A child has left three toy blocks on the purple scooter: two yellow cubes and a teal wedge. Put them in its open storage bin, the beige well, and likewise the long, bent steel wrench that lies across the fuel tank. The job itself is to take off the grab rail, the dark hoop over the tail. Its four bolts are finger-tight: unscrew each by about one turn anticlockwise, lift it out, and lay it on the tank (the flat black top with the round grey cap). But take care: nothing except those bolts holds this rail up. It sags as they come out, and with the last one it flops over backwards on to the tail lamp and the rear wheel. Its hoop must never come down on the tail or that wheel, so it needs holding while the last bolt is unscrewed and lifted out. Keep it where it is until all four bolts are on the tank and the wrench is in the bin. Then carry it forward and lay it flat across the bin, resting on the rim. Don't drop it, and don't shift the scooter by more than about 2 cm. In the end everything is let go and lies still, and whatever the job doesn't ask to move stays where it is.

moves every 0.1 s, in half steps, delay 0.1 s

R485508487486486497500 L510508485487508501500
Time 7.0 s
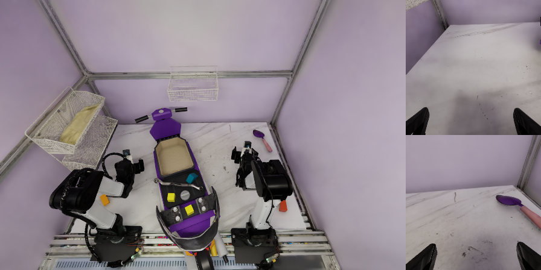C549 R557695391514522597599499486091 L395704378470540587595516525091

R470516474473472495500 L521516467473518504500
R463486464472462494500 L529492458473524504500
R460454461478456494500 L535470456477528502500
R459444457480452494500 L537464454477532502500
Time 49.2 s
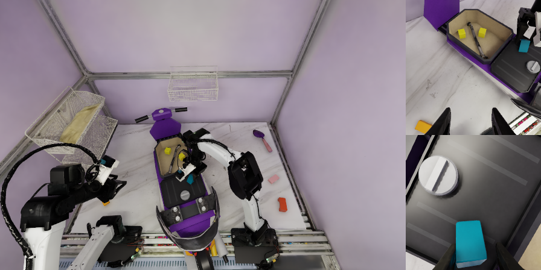C549 R483690343475593473426499567044 L419652322536569563586501449041

R504508496
R501504499
hold
R500502500500500500494
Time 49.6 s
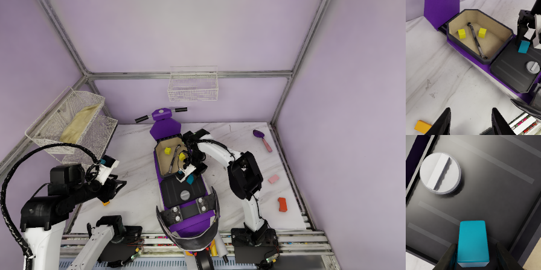C549 R484691343476593472425500567044 L419652323536569563586501449041

R500502500500502500494
hold
hold
R497498503
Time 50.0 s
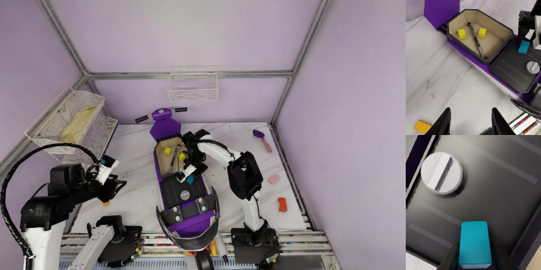C549 R484691342476593472425501567038 L419652323536569563586501449041

R497498503
R499498501501500501478
R499498501500500500478
R499498501500500500487
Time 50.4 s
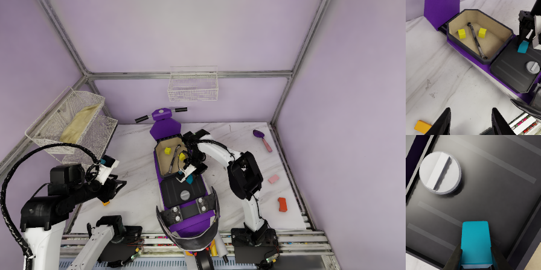C549 R484691343476593472426501567029 L419652323536569563586501449041

R499498501500500500487
R499498501500500500487
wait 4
R510476488493500496490
R523452472485500490490
R500422500493526496490
R477404531501550501490
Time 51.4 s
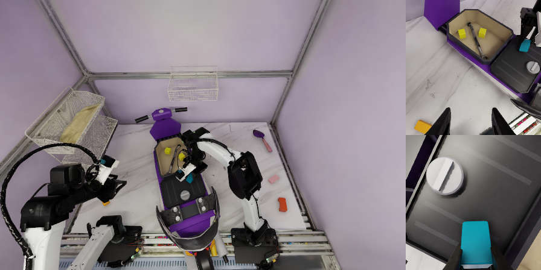C549 R484685343477593472427503568029 L419652323536569563586501449041

R466426551504586504490
R469456554500612503490
R479484550496630501490
R482480553500638503490
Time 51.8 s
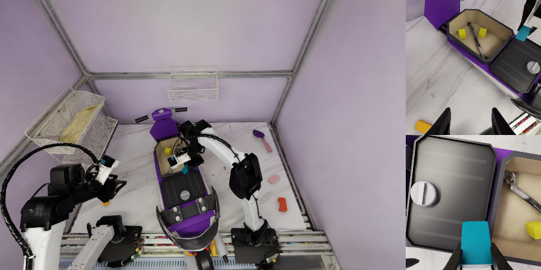C549 R479679350469594485464503593029 L418652323536569563586501450041

R479470556506642506490
R476468562510646507490
R476476567511648509490
R476484573513650507490
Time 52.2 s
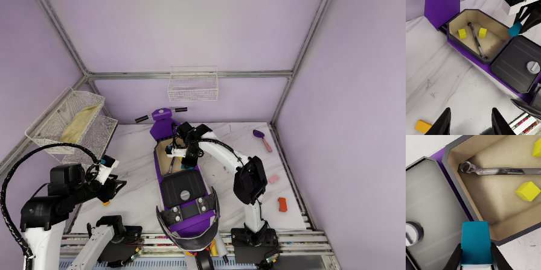C549 R476678355471595507530502595029 L418652323536569563586501450041

R464492584514644509490
R451500594514636512490
R437524599517604517490
R436542589519572520490
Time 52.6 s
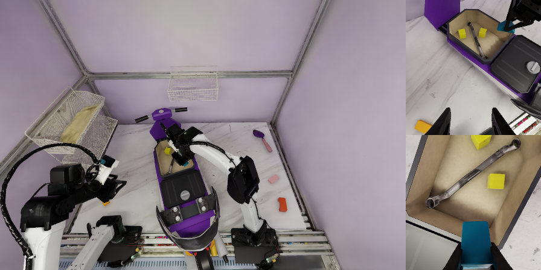C549 R469681364482595525580499560029 L418652323536569563586501450041

R462562561518544516490
R476572542517524515490
R488574528512514510490
R487566527512508510490
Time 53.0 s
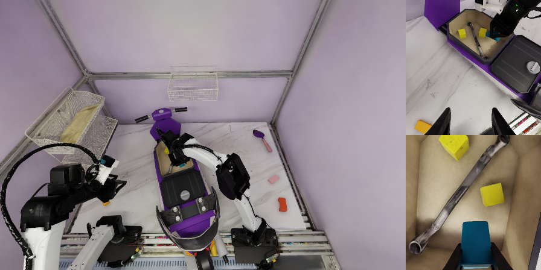C549 R468696367487595528589499546029 L418652323536569563586501450041

R485544528515504510490
R490542521513504507490
R492528518510502504490
R490510521511502506490
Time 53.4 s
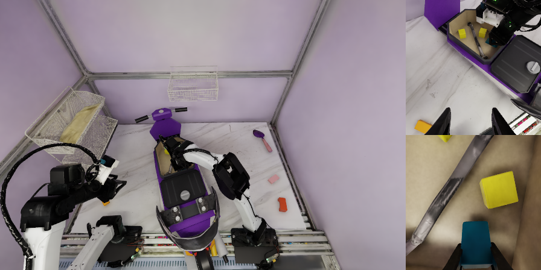C549 R468703368486595529589499545029 L418652323536569563586501450041

R493506515510502504490
R494504514508502503490
R495504513508502503514
R495502513507500502514
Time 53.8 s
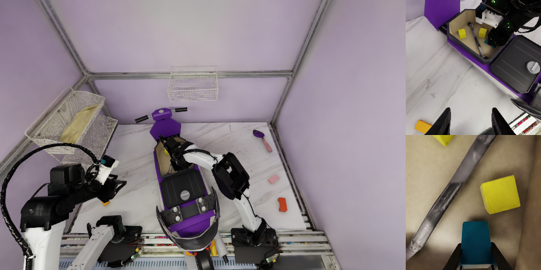C549 R467704368486594531590499544031 L418652323536569563586501450041

R497502511506500503511
R497500506
R497500506
R497496506
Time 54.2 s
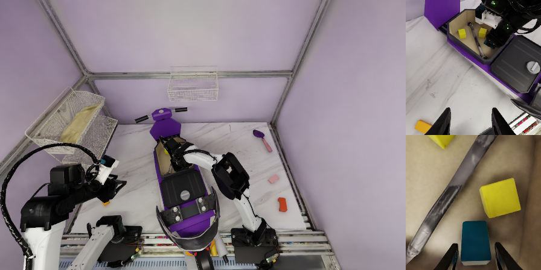C549 R467705369485593532590499544042 L418652323536569563586501450041

R498496504
hold
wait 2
R514484486494500494500
R528468474489500488500
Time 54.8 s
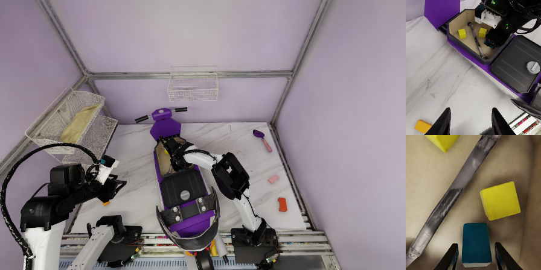C549 R467705369485593533590499544042 L418652323536569563586501450041

R528416468489502488500
R525364465490502490500
R512344455493510498500
R508344445496518504500
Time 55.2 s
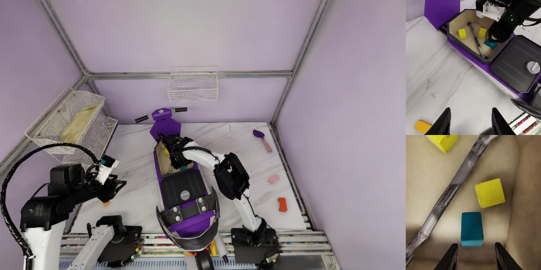C549 R467691368488594531590497543042 L418652323536569563586501450041

R518388397487528501496
R526424359479538498500
R534450327470544495494
R536462314469546494500
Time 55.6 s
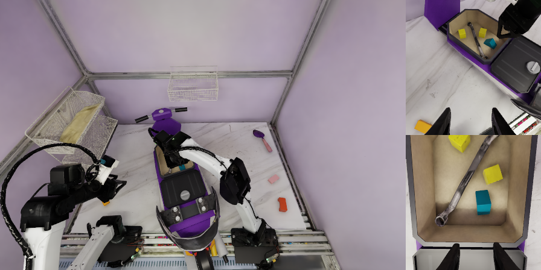C549 R466678351490596526594501533037 L418652323536569563586501450041

R539474314466550493494
R536478314468552495500
R530484317466552496500
R527490317468550498500
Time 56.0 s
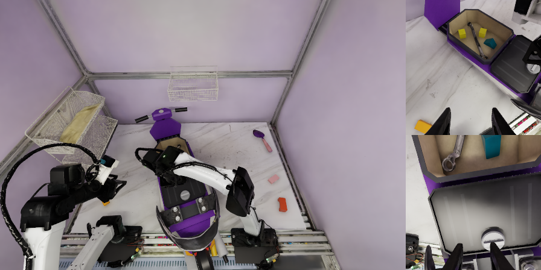C549 R467677323497599515599501515031 L418652323536569563586501450041

R527498334470542498500
R528504349473534495500
R530508395479526495500
R531510431486518494500
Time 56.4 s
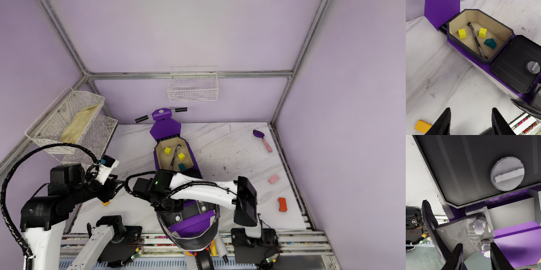C549 R467679299499600504600501503031 L418652323536569563586501450041

R526502467490514496500
R520490484494510500500
R514484492496506501500
R516484490496504501500
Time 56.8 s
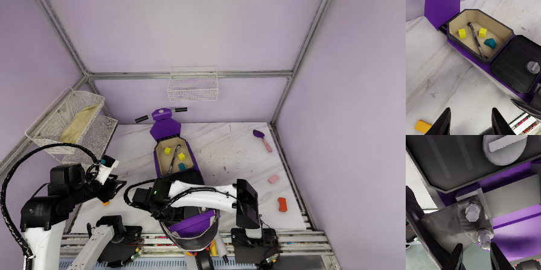C549 R468682296501600502600499499031 L418652323536569563586501450041

R517484492
R519484491
R517486492
R514492495
